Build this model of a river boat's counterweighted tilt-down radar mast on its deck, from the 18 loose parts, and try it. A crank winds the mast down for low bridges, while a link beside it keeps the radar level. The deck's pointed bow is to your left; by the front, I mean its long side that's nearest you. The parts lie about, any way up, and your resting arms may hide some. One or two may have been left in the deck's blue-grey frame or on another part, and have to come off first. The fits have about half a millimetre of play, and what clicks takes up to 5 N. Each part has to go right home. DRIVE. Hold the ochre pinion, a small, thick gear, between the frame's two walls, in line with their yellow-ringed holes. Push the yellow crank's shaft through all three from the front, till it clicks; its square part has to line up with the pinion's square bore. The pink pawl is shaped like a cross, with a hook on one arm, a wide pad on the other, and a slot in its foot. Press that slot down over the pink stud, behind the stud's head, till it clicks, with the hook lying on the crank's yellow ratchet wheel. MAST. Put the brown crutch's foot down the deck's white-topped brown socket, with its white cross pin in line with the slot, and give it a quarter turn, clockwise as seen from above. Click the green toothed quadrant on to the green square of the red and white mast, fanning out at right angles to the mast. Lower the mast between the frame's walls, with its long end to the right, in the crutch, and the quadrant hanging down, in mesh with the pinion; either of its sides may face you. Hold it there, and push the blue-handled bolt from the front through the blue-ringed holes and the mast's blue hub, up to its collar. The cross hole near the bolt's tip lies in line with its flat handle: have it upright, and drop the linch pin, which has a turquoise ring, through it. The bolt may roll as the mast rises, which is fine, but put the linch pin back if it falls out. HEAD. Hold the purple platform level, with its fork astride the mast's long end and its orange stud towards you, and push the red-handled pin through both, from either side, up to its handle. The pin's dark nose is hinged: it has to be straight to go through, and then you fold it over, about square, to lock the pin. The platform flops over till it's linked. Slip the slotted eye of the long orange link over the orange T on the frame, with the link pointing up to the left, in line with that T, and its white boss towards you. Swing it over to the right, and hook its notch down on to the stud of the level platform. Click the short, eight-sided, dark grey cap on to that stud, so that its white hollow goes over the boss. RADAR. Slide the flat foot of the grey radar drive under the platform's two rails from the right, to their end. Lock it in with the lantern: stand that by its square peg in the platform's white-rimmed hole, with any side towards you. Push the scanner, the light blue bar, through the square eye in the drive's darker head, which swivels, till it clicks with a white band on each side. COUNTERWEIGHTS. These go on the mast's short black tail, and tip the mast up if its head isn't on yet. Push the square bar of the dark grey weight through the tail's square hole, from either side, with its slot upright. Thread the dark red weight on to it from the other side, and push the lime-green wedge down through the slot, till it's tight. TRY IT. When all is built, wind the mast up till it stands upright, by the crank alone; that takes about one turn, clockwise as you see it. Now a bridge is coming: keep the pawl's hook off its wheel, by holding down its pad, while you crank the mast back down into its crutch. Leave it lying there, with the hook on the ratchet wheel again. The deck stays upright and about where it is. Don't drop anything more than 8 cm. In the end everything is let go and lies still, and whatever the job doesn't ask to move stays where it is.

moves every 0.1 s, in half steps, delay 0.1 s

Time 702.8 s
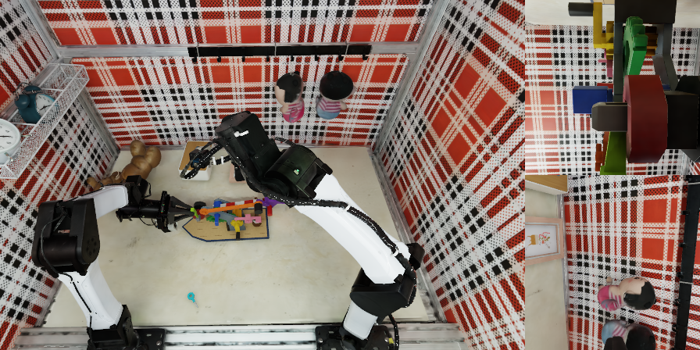C550 R488611366476546585498412547000 L448683365598521506494501600012

R480568507477494488500
R480568507478494489500
R481568505478496489500
R480570504477496488500
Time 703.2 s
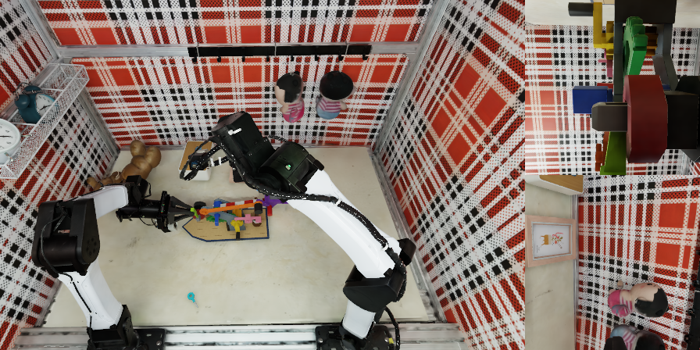C550 R486616368476551582494415552000 L448683365598521506494501600012

R481572505477496488500
R481572505475496489500
R484572503475496489500
R484570503475496489500
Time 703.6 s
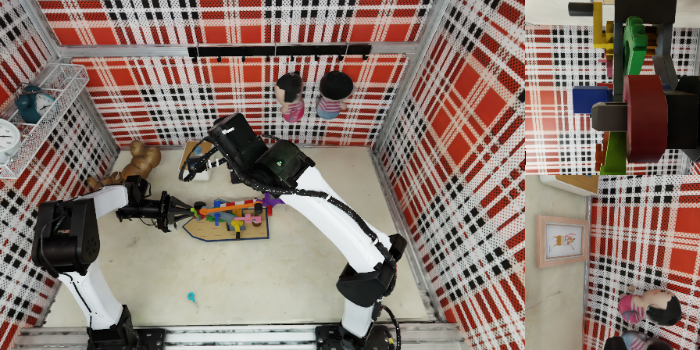C550 R484622370476557578491418557000 L448683365598521506494501600012

R484572500475496489500
R484572500474498490500
R486572499474498490500
R489572499474498490500
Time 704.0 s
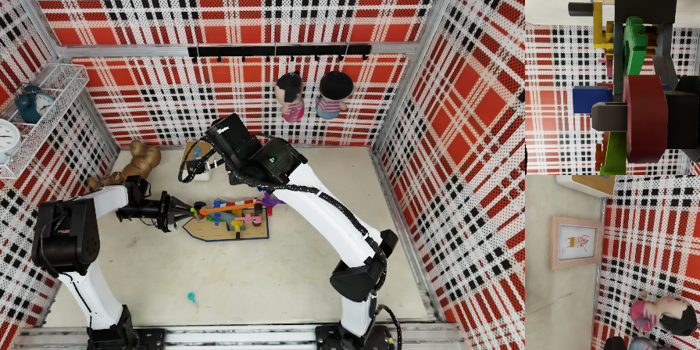C550 R483627371477562575488422561000 L448683365598521506494501600012

R490574498474498490500
R490574498474498490500
R487574497474498490500
R487574497474498490500
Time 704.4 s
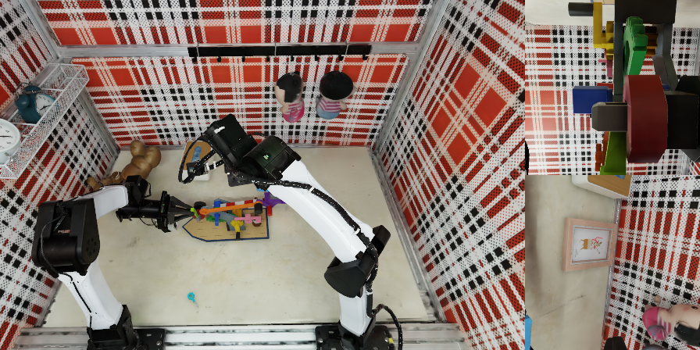C550 R482633372477568570486427567000 L448683365598521506494501600012

R491574495474498490500
R492574494473498489500
R494572492473500489500
R494574492473500489500
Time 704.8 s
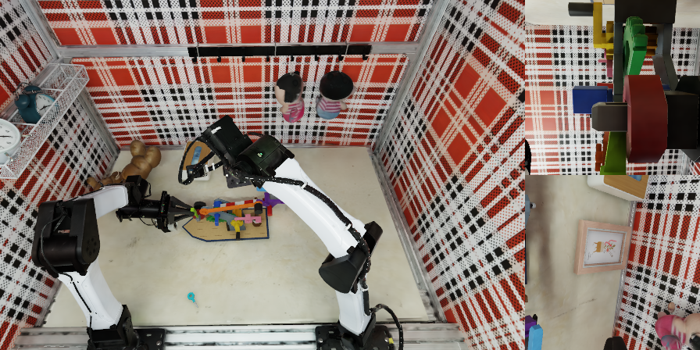C550 R481637373478572566485431571000 L448683365598521506494501600012

R495578491471500490500
R497578490471500490500
R496576493471500490500
R495578491471500490500
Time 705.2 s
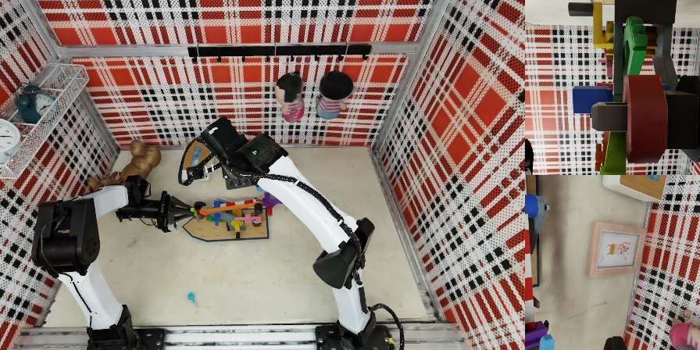C550 R480644374480577560484437576000 L448683365598521506494501600012

R497576490471500490500
R498574486471500490500
R498572486471500490500
R498572486471502490500
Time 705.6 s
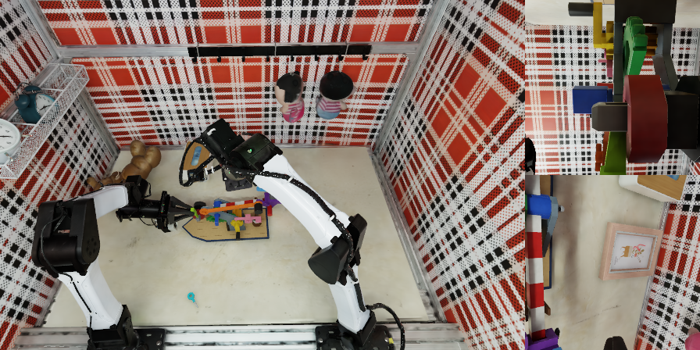C550 R479649375481581555483442580000 L448683365598521506494501600012

R501562486475502492500
R503552485480502491500
R504544483482500491500
R504542483482500491500
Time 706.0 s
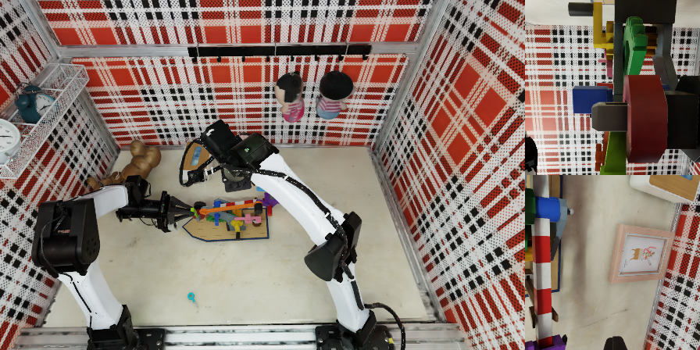C550 R479652375482583552483445582000 L448683365598521506494501600012

R504542483484500493500
R504542483484500493500
R504538486485500492500
R504534489488500492500
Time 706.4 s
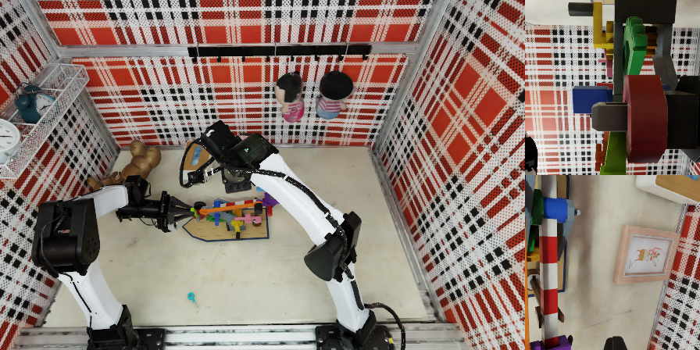C550 R479654374482585549482448584000 L448683365598521506494501600012

R502526493492500494500
R502508496
R502496499
R502494499
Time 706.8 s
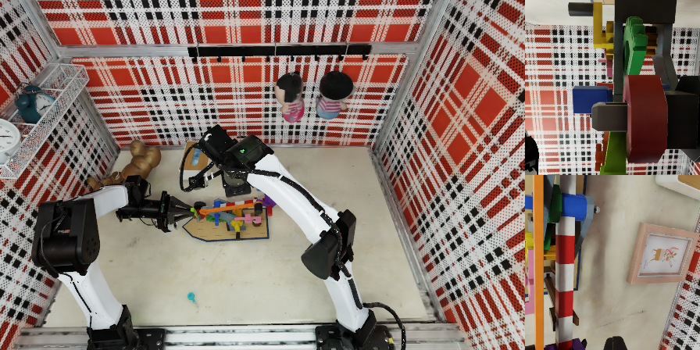C550 R479658373485588545481452586000 L448683365598521506494501600012

R500494500
R500494500
R500494500
R500494500
R500494500
R500494500
R500494500
R500494500
R500494500
R500496500
R500496500
R500496500
R500496500
R500506500497502500500
R498514501493502501500
R498524501490502500500
R498532501486502499500
R500540503485502497500
R497548503483502496500
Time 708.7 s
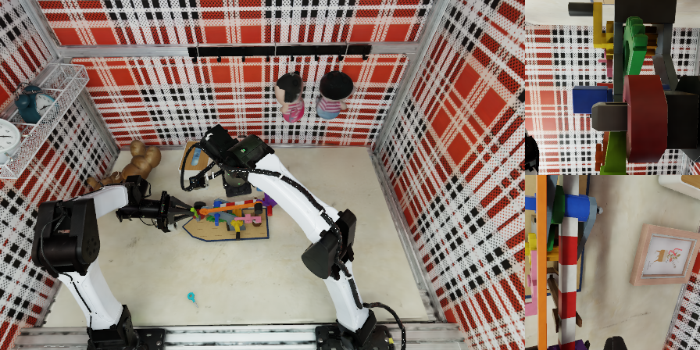C550 R480659373484589543481455587000 L448683365598521506494501600012

R495554504482502494500
R496556501481504495500
R496554501481504495500
R498550501481504495500
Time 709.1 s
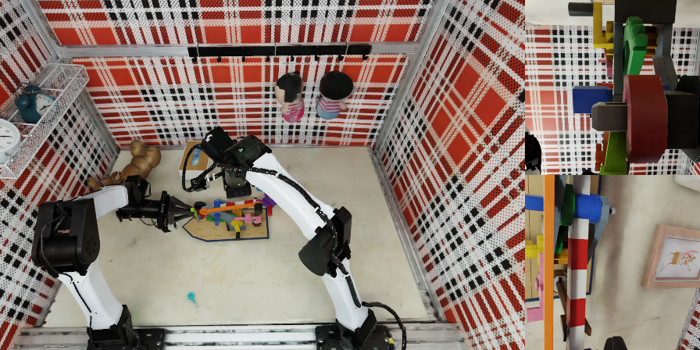C550 R480663373486591538482460590000 L448683365598521506494501600012

R498548501482504494500
R498550501482504494500
R500550500482504494500
R500550500481504495500
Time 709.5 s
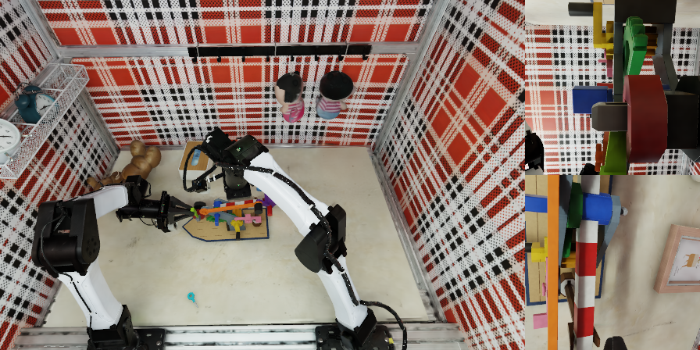C550 R480668374488594533482465592000 L448683365598521506494501600012

R500550500481504495500
R501550502482504497500
R502552499483504496500
R502552499483504496500
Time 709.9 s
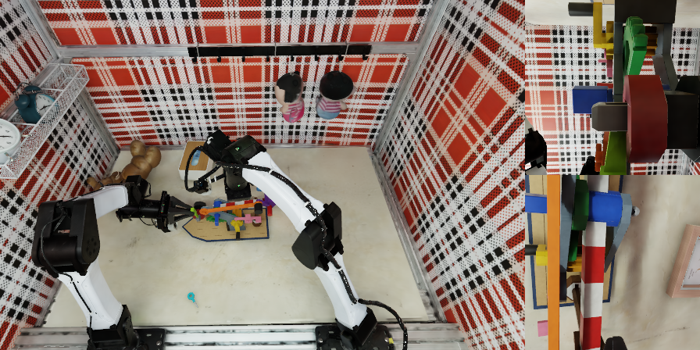C550 R480672374488595528484470594000 L448683365598521506494501600012

R502558499485502494500
R502562499486502493500
R504564499488502495500
R503556500492502496500
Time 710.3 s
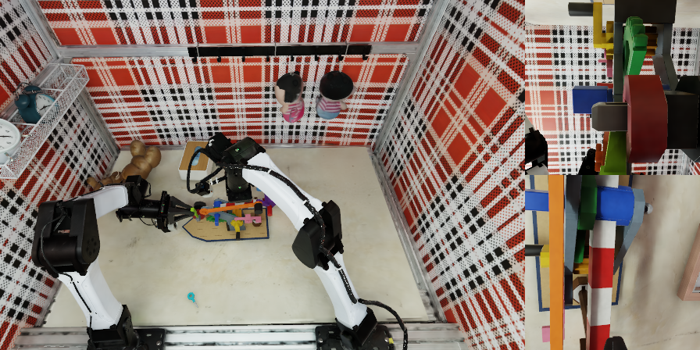C550 R481678374491597524484475596000 L448683365598521506494501600012

R500544503
R498524504
R497508505
hold
